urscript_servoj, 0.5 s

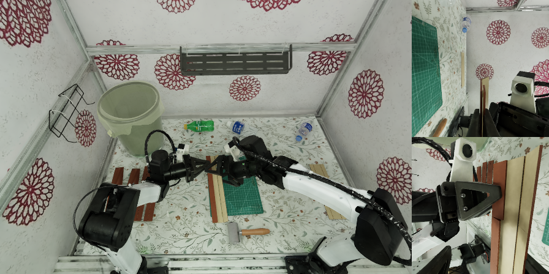R joints 37 87 63 -16 -32 60, 276 22 215, 20 82 -54, 0 -55 -84, 76. L joints -18 100 41 48 56 -80, 341 47 183, 26 -96 -10, 0 -10 100, 4. Camera -104 68 878, 64 -3 -77, -7 -100 -2
servoj([0.6507, 1.5128, 1.1005, -0.2858, -0.5613, 1.0556]) # right
rq_move(49) # right
servoj([-0.3066, 1.7450, 0.7100, 0.8451, 0.9813, -1.3973]) # left
rq_move(243) # left

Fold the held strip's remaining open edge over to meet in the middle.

servoj([0.7377, 1.7109, 1.4820, -0.8658, -0.4071, 0.9214]) # right
servoj([-0.3286, 1.7100, 0.7462, 0.6445, 0.9443, -1.2638]) # left
rq_move(255) # left
